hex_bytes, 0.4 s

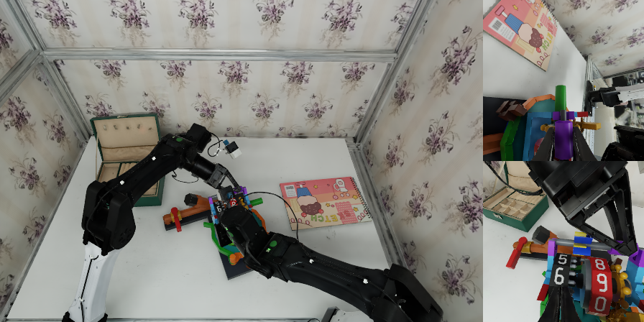R -39 695 395, -42 51 75, 88 5 46, 0. L -6 692 484, 84 46 -27, 22 -76 -61, 17. Camera 867, 1 76 65, 100 -2 0

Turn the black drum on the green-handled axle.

78D7F97FF7F87F57F8FFF800800800800800800FFF
